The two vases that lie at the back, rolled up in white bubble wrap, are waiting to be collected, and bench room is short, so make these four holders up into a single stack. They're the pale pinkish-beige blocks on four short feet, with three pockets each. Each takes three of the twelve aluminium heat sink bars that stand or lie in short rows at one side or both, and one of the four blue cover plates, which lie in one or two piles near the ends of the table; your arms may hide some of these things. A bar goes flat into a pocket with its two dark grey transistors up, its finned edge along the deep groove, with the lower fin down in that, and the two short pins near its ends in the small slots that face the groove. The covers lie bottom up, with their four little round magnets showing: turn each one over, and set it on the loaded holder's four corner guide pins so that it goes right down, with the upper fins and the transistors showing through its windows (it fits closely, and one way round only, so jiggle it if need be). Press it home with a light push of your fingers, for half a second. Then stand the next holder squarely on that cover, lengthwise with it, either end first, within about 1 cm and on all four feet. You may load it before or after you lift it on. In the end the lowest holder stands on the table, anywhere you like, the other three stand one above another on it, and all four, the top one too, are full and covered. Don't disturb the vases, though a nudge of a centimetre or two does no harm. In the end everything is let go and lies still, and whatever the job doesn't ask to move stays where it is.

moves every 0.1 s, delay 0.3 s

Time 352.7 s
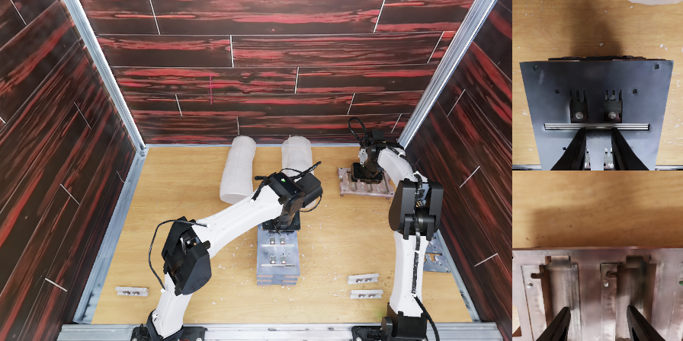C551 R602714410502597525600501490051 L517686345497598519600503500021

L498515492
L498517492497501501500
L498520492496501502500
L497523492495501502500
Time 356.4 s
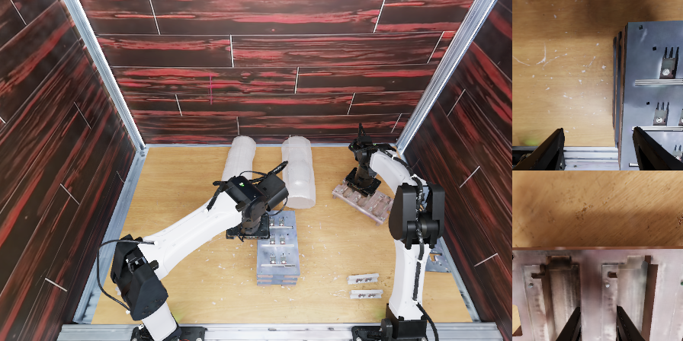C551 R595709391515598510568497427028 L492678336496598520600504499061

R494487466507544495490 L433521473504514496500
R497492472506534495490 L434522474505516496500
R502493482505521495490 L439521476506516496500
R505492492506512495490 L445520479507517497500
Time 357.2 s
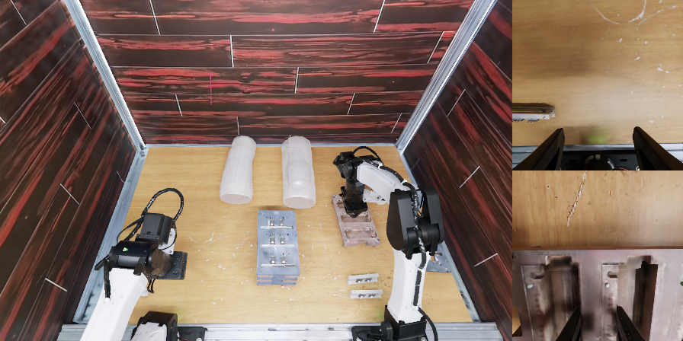C551 R587713374522598498502497400028 L439692317498597526600502499061

R507501493500502497490 L447516494511515503500
R507503492499502497490 L441519492510511503500
R507502492499501497490 L453524494508509503500
R508502492499501497490 L465525498508507503500
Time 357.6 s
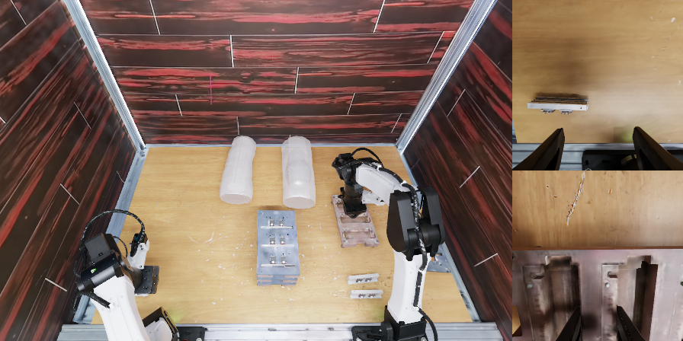C551 R587714374524597500501499400028 L421698311498596527600502502061

R508502492499501497490 L486522504508507502500
R508502492498501497490 L497516506507505501500
R508502492498501497490 L501509508507504501500
R508502493498501497490 L502503509507504501500
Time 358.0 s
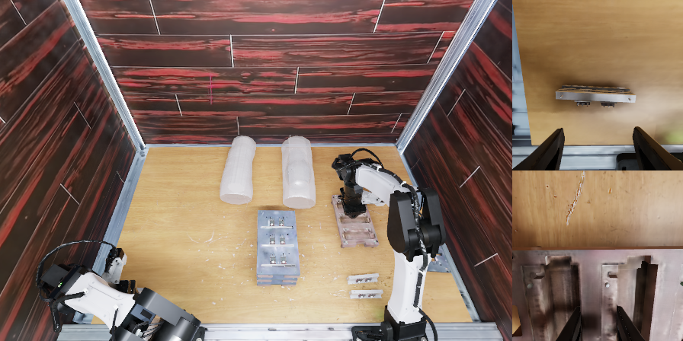C551 R587714374524597501501500400028 L406707305501596526600498503061

R508502493498501497490 L501499509507503501500
R507502493498501497490 L502499509506502500500
R507502493498501497490 L503499508506502500500
R507502493498501497490 L503499508506502500500
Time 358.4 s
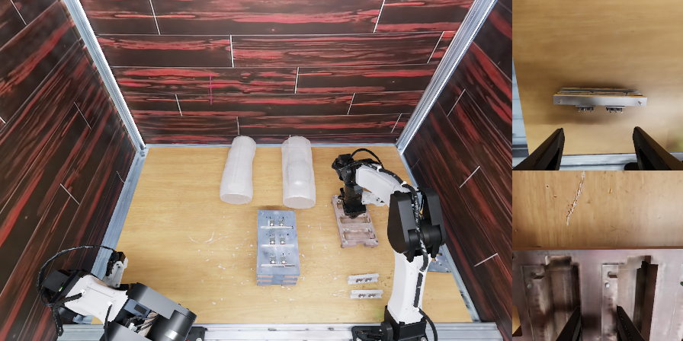C551 R587714374524597501501501400028 L406711304501596527600499501061

R508502493498501497490 L503499506505502500500
R508502493498501497490 L502498505504501500500
R508502493498501497490 L500498503
R507502493498501497490
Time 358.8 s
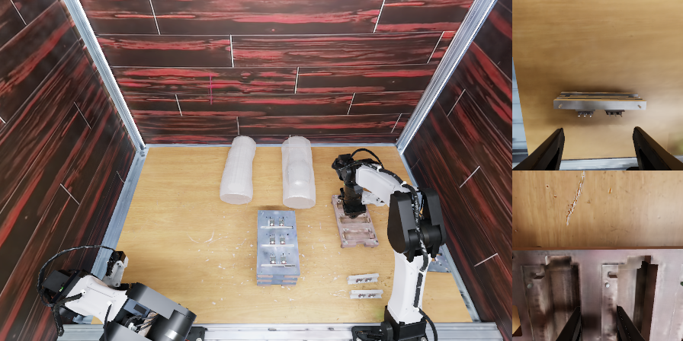C551 R587714374524597501501501400028 L406711306502595530600499500061

R507501493498501497490
R508501493498501497490
R507502493498501497490
R504501496498501497524
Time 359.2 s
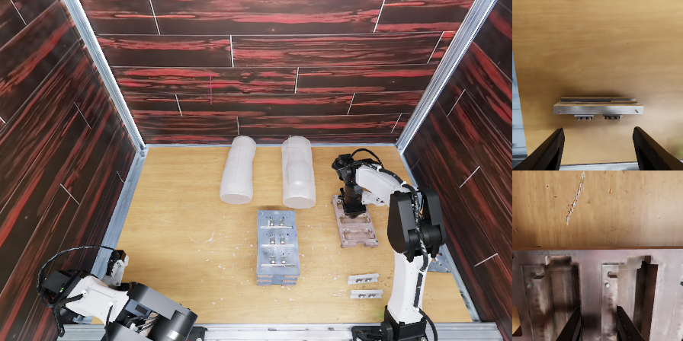C551 R587714374524597501501501400028 L406710307502594533600499499061

R500500500498501497524
R500493501499501498521
R499486503
R500483503
R500482503
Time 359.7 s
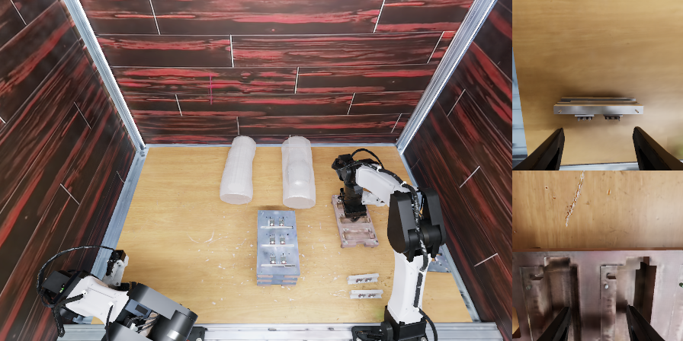C551 R587714374524597500501500400050 L406710307502594533600499499061

R500484500
R500485498
R500486498
R500487498499501498500
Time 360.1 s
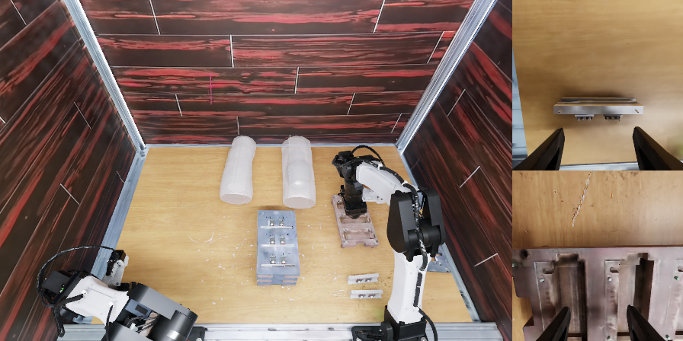C551 R587711375524597500501500400051 L406710307502594533600499499061

R498475497496490501500
R496463496493479503500
R495465497491463508500
R495473496489451512500
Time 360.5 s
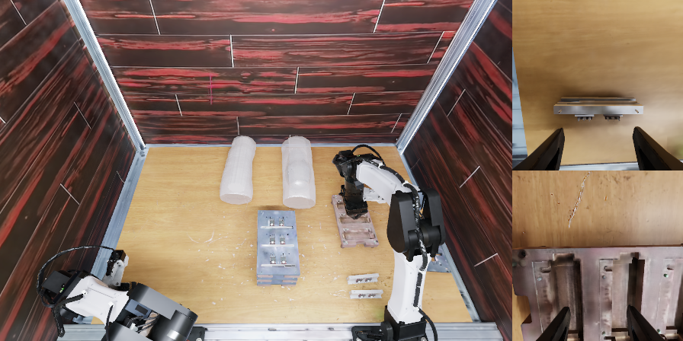C551 R587709374525597498501498400051 L406710307502594533600499499061

R495482494488444515500
R494483496489441517500
R491483500492440518500
R490484502495439518500
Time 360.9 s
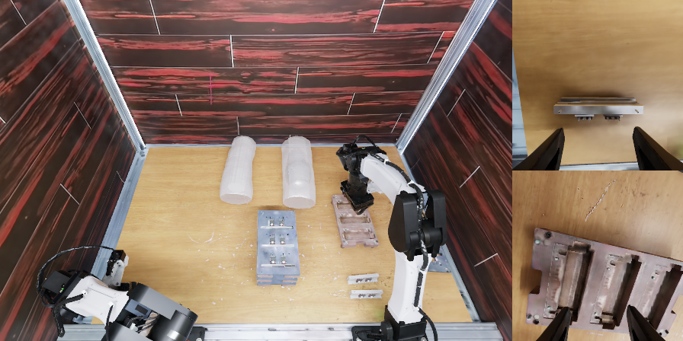C551 R587703374519598496532490406051 L406710307502594533600499499061

R490487501497438519500
R490490500498438519500
R491491501501438520500
R490492502504438520500
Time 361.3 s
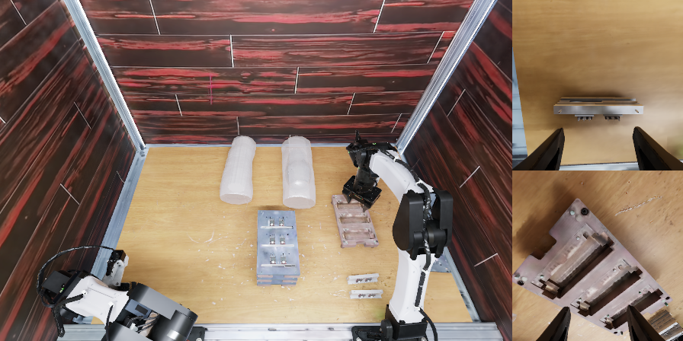C551 R587701374506600494577491437051 L406710307502594533600499499061

R490493502506438520500
R489493503509438521500
R488493502511439521500
R488493502513439522500
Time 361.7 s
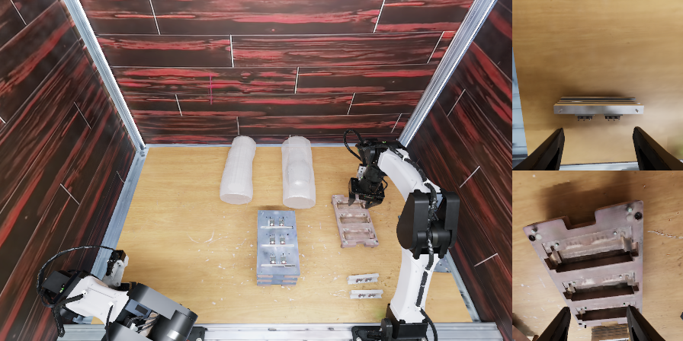C551 R588700374493599493599506488051 L406710307502594533600499499061

R488493502515440521500
R488494503517440522500
R488495504520441521500
R487496505523442521500
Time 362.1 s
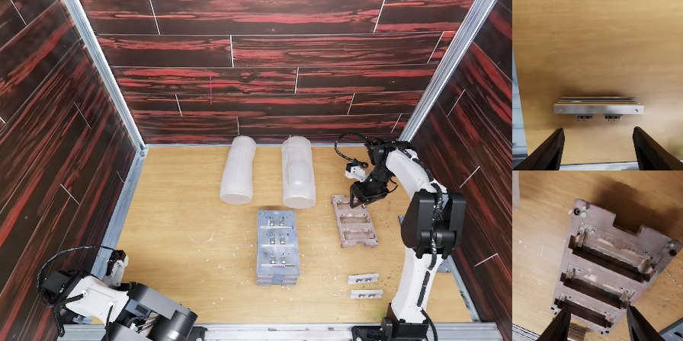C551 R588699374480598493588521543051 L406710307501594533600499499061

R487498505527444520500
R487501505529445520500
R489507504527453518500
R491509506525460516500
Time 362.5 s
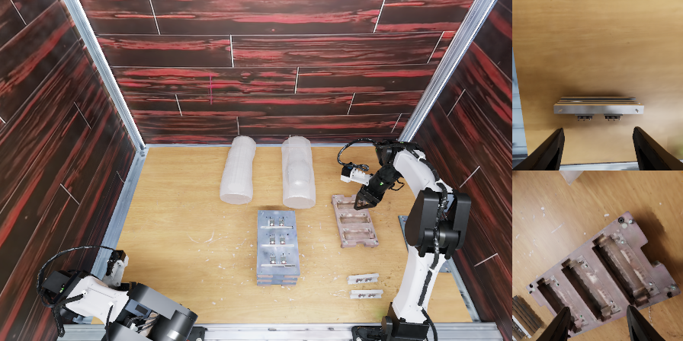C551 R588699375467594495549522584051 L406710307501594533600499499061

R491512503516475512500
R490512501508487509500
R490507501504494507500
R490503502502497507500
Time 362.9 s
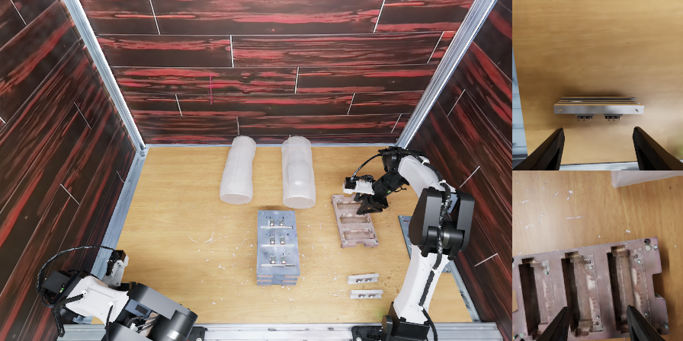C551 R589704375456590497508507599051 L406710307501594533600499499061

R491499503502498506500
R491498502501498506500
R491498501501499506500
R491497501500499506500
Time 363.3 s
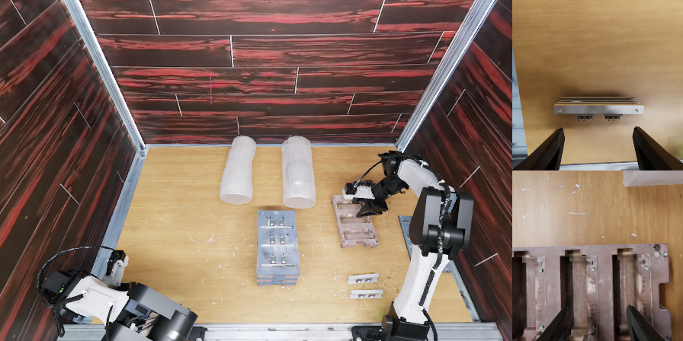C551 R588707374454589497500503600051 L406710307501594533600499499061

R492497501500499505500
R494498500500499503500
R496497500
R498497500
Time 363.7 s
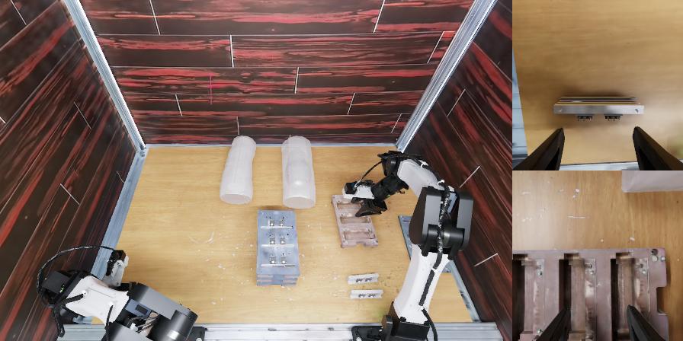C551 R587707375452588497499502600051 L406710307501594533600499499061

R500497500
R500497500
R500498500
R501498500
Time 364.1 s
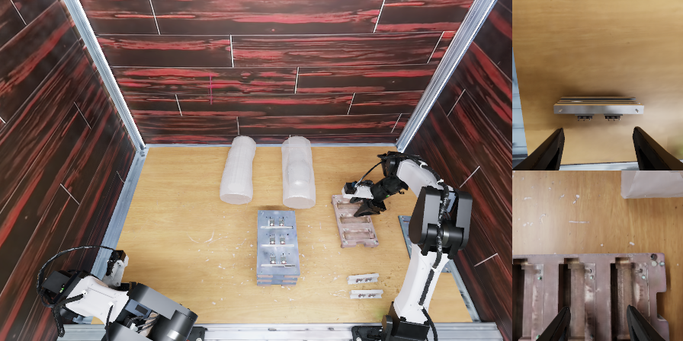C551 R586707375450586497499502600051 L406710307501594533600499499061

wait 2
R501505500 L500500498500502500500
R502510500 L500500496
R503513500 L500500496499504500500
R502516500 L501500498500504500500
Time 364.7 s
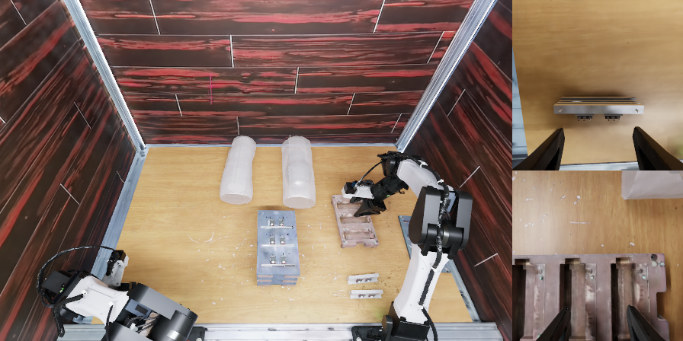C551 R586706375450586497499503600051 L406710307501594533600499499061

R501518499 L501500499500503500500
R501520499
R501519499
R501518499
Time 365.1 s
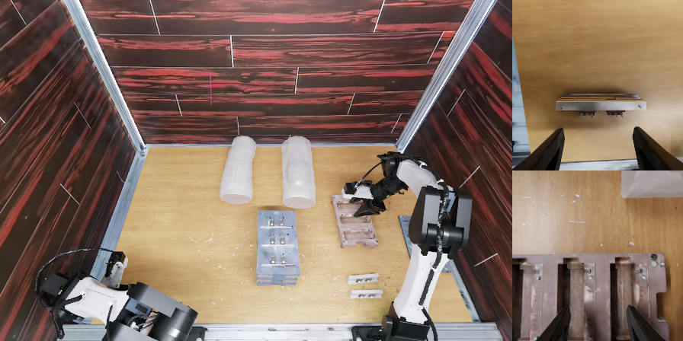C551 R586707375450586498498502600051 L405711306501595533600500497061

R501517499
R501515499
R501513499
R501511499
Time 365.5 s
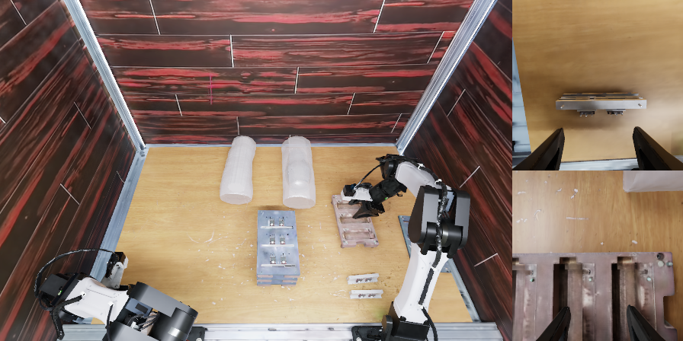C551 R586710375450586498498502600051 L406711305501595533600500496061

R501511498
R501510498
R501510498
R501509498
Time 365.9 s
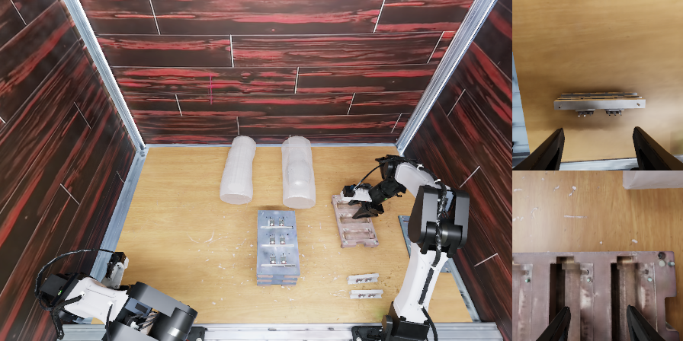C551 R586711375450586498498501600051 L406711305502595532600500496061

R501506499
R501502500
hold
hold
